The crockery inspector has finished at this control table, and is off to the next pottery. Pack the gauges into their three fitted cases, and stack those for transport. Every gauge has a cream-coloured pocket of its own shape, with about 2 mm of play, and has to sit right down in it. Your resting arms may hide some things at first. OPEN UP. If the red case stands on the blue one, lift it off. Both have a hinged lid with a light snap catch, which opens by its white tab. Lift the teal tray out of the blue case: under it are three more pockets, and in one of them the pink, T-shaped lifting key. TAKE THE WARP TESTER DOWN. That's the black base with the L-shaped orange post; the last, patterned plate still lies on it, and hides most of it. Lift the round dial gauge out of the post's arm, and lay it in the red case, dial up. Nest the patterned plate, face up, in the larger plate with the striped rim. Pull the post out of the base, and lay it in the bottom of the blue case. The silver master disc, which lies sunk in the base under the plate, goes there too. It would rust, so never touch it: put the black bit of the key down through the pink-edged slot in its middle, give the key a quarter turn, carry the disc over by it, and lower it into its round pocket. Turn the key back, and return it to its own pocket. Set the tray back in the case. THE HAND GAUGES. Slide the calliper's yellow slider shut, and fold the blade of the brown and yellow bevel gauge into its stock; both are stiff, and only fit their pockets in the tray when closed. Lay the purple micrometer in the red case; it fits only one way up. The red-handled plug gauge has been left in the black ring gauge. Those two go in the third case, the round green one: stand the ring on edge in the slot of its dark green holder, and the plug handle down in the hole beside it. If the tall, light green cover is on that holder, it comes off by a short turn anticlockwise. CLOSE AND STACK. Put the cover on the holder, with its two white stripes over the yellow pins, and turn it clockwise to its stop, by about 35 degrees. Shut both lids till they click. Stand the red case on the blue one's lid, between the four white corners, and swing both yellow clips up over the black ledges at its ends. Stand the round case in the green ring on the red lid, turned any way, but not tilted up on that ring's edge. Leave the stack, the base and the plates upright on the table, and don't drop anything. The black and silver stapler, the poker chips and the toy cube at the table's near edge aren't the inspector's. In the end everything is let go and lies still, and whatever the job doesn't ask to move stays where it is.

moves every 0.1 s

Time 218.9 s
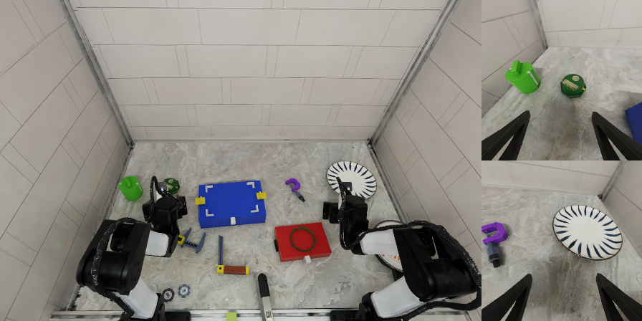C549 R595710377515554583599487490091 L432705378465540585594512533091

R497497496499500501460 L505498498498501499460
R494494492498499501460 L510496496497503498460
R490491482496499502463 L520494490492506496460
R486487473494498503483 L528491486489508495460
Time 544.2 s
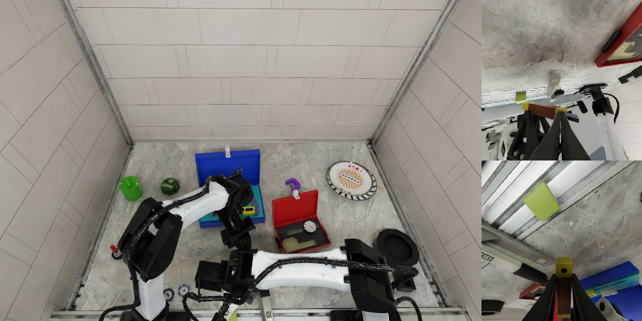C549 R503704305502597523415490552022 L511698324544577453588474539000

L513497505501500496500
L512497506501500496500
L512497506501500496500
L512497507501500496500
L512497507501500496500
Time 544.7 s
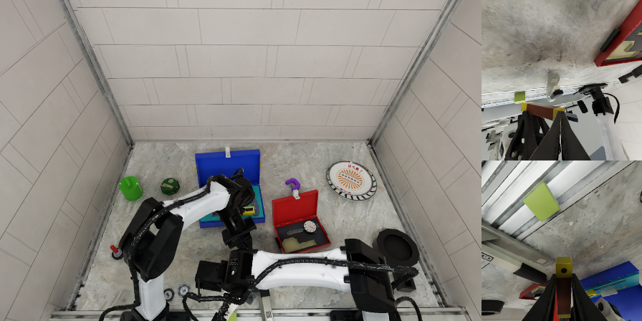C549 R503704305502597523415490552022 L512698324544577453588473539000

L510497505501499496500
L507498503500499496500
L505498501500500497500
L504498500
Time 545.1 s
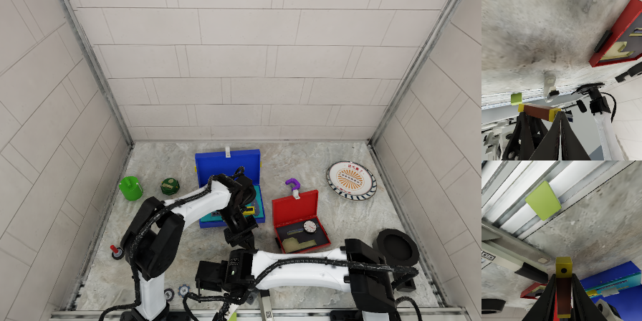C549 R504704305503597523415490553022 L513697325546576454587471539000

L503499500
L502499500
R498500500
R498500500
R498500500
R498500500
R498500500
R498500500
R498500500
R498500500
R498500500
R498500500
R498500500
R498500500
R498501500
R498500500 L493497502
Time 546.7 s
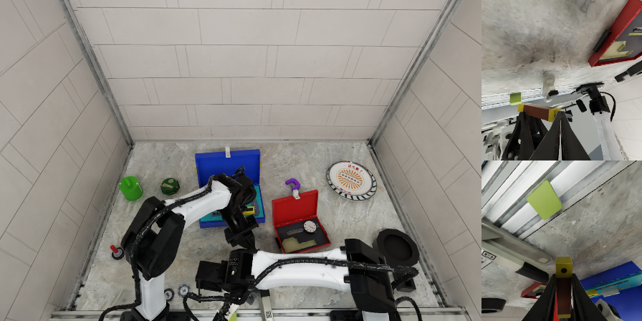C549 R504704305504597523415491553022 L513697325546576454587470539000

R498500500 L486495505499501500500
L482486506
L481478505497500502500
R498504499494494500490 L478469504496500504500
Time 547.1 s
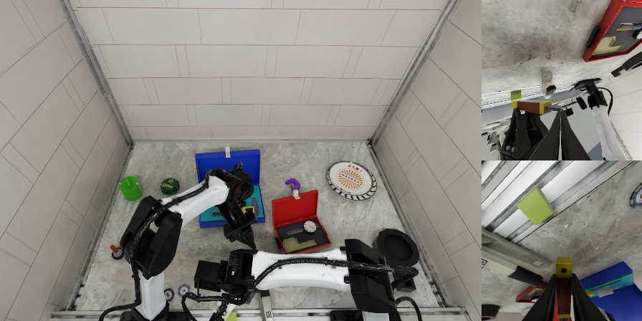C549 R501704305498597524415486550022 L513692327549574453586466537000

R499508498488488499490 L473465502495500507500
R498511498484485499490 L461478509502501510500
R498513499483484499490 L451493515508502513500
R500513498485486498490 L450505515510503515500
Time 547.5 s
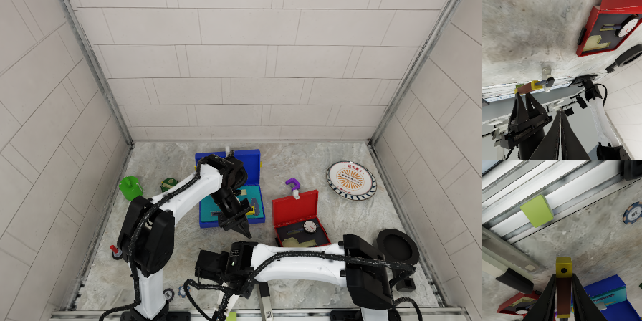C549 R498706306494599512409489539021 L508684332549575455587465536000

R500512495485486498490 L446504518514504516500
R500510495485487498490 L443500520516505516500
R500509495484487498490 L438497522518505516500
R504508496487491498490 L446496516515504515500
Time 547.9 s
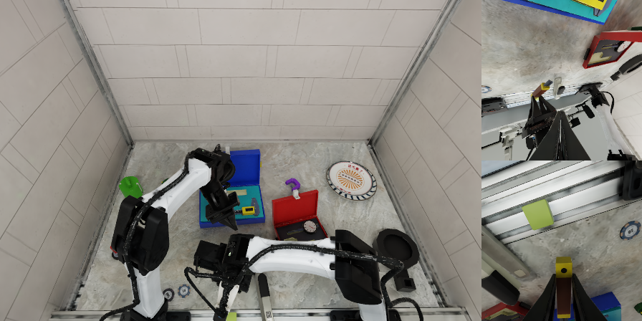C549 R495709306491600500404491527021 L497684339543583464589466530000

R505509496486491497490 L447495516515504515500
R505510495485490497490 L445495517515504516500
R503511496483488497490 L440495522517504516500
R508509495486492496490 L448495516514502515500
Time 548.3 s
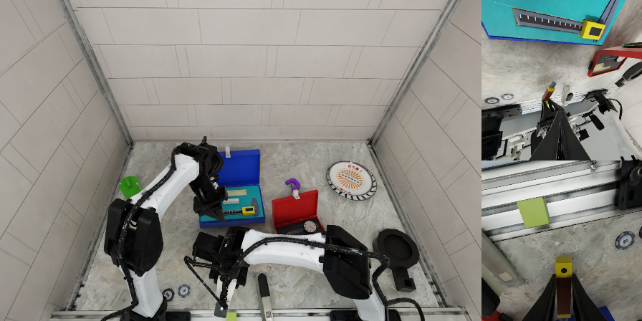C549 R492712307488599489402490517021 L487683346538589474592468523000

R510508495489495495490 L448494516514503515500
R511507496492498494490 L447494517515503515500
R510509497492500494490 L441493522517503516500
R512509497493502494490 L448494517514501514500
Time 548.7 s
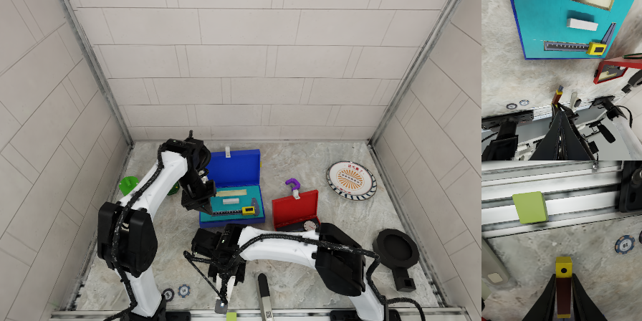C549 R491714308488598485401490512022 L478682351532593484594471518000

R513509497494503494490 L452492518515501514500
R513508497495503494490 L455492516514501513500
R513509497495504494490 L455492517514501513500
R514509496495504493490 L458493515512500512500
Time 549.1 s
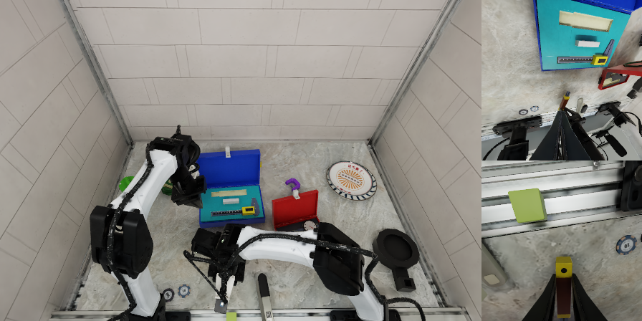C549 R490715308488598485401490512022 L470681356529595492595472514000

R514510496495504493490 L462493512511499512500
R515510496495503493490 L465493509509498511500
R515510496495503493490 L466492508509497511500
R516510496495503493490 L466493507508497511500
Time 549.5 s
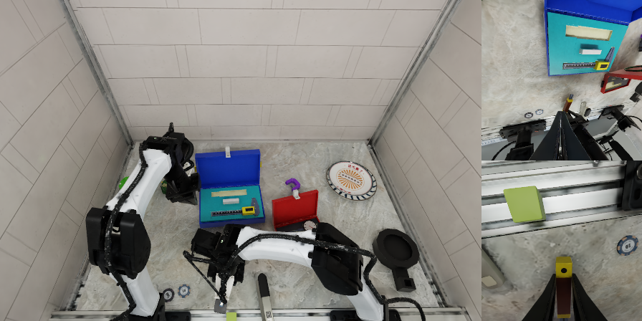C549 R490716308488598485401490512022 L466680358528596497595473513000

R516510495495504493490 L468493506507497511500
R517510495495504493490 L469493506507497510500
R518513495494503492490 L471493504506497510500
R520515494494503491490 L474494503506497510500
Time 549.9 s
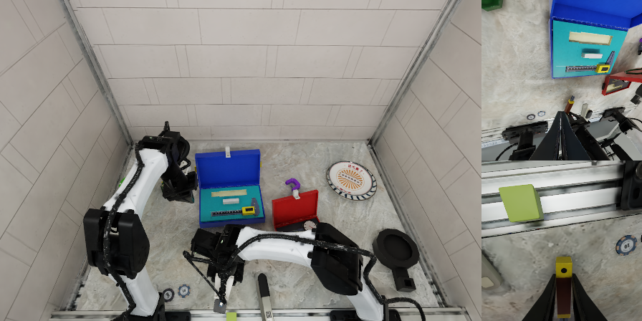C549 R489716308487598485401489512021 L464680360527596499595473513000

R520514494494503491490 L476494502505498510500
R520513494494504492490 L477494501505498510500
R519510494494504492490 L477494500505498510500
R519509494494504492490 L477494500505497510500
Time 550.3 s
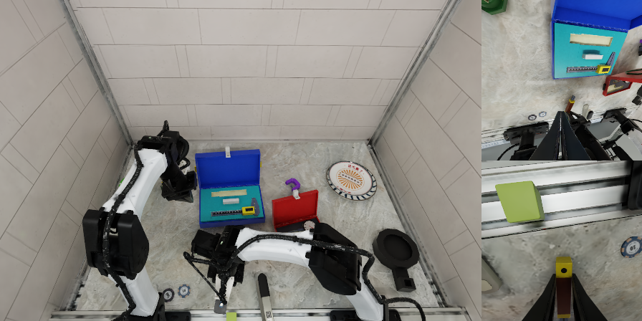C549 R490717308488598485401490512021 L463679360526597501596475513000

R518508495495503493490 L479495500504497509500
R518508495494503493490 L484499500502498507500
R517507495495503493490 L489504500500499506500
R513504495496503494490 L494505500499500504500
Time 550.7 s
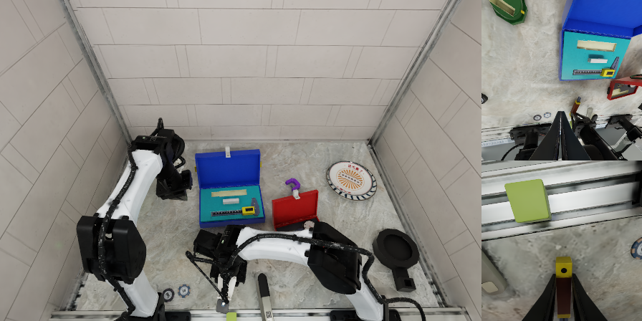C549 R492719308491598482401494514022 L458678360520598505597480514000

R509503496497502496490 L497505499
R506502497498501497490 L499504499
R503501498 L501504499
R502501499 L501504499
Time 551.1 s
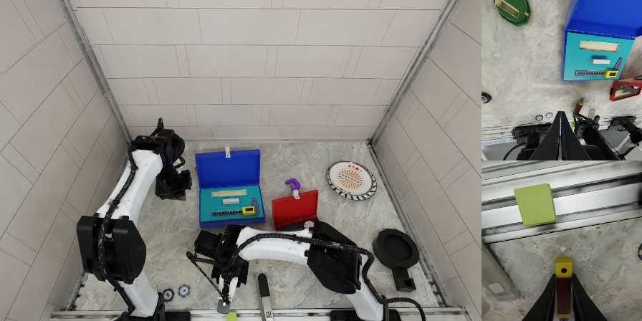C549 R494719307493598481401496515021 L458678360518598506597482513000

R502501499 L501504499
L501503499
L502502500
hold
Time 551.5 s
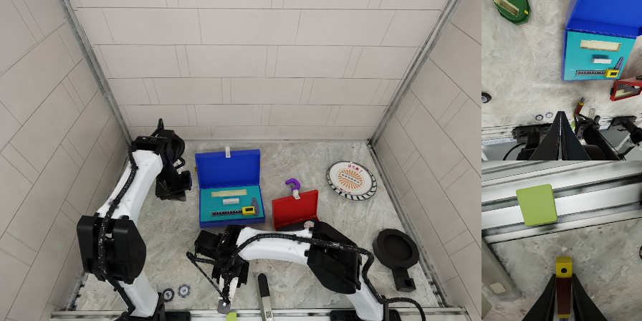C549 R494719307494598481401497516021 L458678360518598505597482514000

hold
hold
hold
hold
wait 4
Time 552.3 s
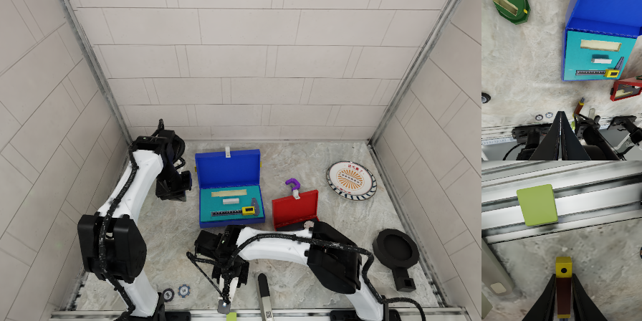C549 R494719307494598481401497516021 L458679360518598504597482514000

R500501500500500500518
R500500500500500500518
R499499500501500500513
R496495502
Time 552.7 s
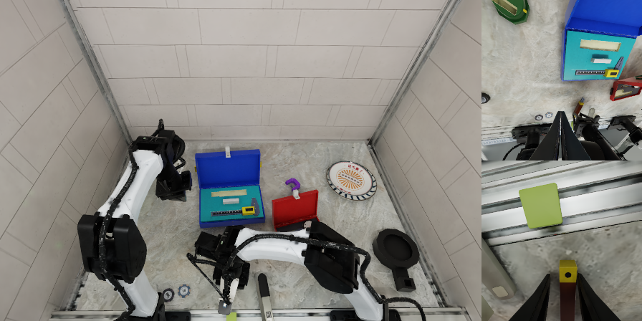C549 R495721306497598479401500516038 L458679360518598504597481514000

R495494503502500503500
R495494504502500503500
R498485503502499502500
R501477503501499501500
R504463503
R505452503501499500500
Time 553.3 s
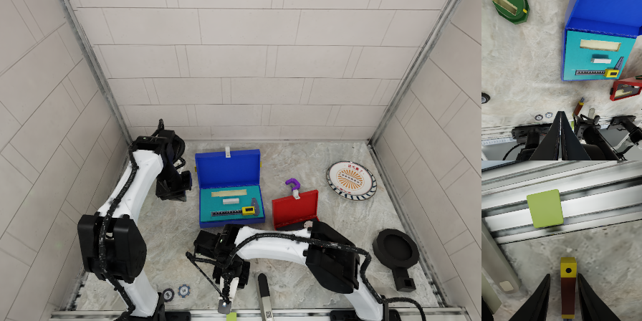C549 R496717306498598479401501516038 L458679360518598504597481514000

R506454507502507503500
R506460511502515507500
R516469513502522507500 L509507494499501501540
R521475513501526507500 L518515487498502503540
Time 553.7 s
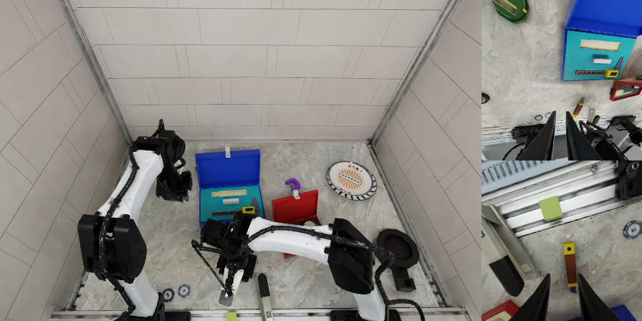C549 R500707309492598481405498530038 L459680360518598503597482514026

R519479512501525507500 L525522480497504504533
R515480511501524508500 L528521476498505506510
R511483510501521508500 L524515480500503506505
R513484510501520507500 L522513480501503505500
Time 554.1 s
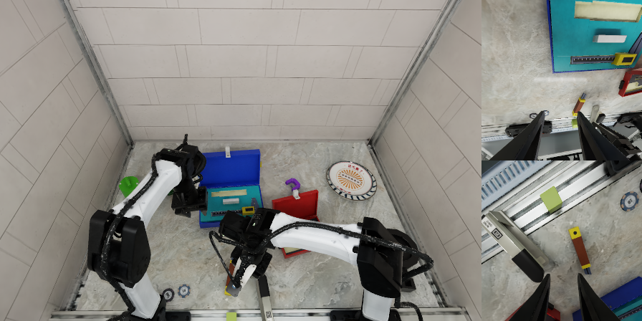C549 R507702312484598484414495551038 L469689351514599494599486507047

R513485510501520507500 L522514480501503505500
R514485510501519507500 L522515478500503505500
R515485511502519507500 L523516478500503505500
R516485511502520507500 L523516478500503505500
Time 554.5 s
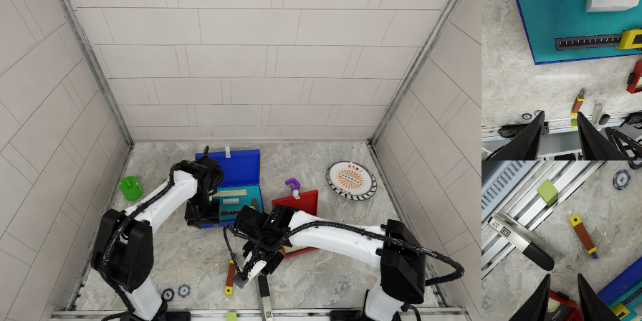C549 R515699314479597487426493567038 L478696344510599490599490501047

R516486511502519507500 L522517478499503505500
R516487512502520507500 L523517477498504505500
R517488513502520507500 L523520477498504506500
R516489513502519506500 L521522477497503506500
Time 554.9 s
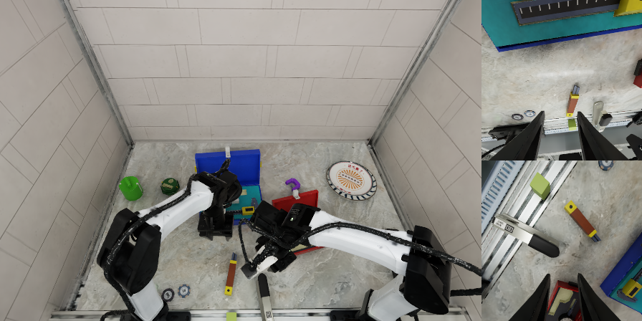C549 R522696316474596492441491580038 L487701336506599487600493494047

R519488514503521506500 L520524476496504507500
R521488515503523506500 L519523476495504506500
R526488517503525506500 L519522476495505506500
R527488519504527506500 L517522474495506507500
